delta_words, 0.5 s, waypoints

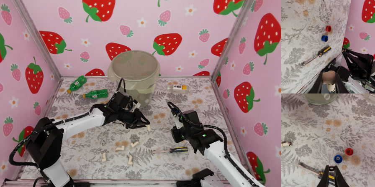R 163 738 384, -24 79 57, 92 0 39, 12. L 17 719 409, 82 58 -1, 57 -82 5, 22. Camera 875, -1 76 64, 100 1 0

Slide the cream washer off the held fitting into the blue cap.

R right 26 down 92 away 15 tipnear 4 cw 7 tipright 2 close 2 L left 173 down 56 near 21 tipaway 13 cw 6 tipleft 34 close 10
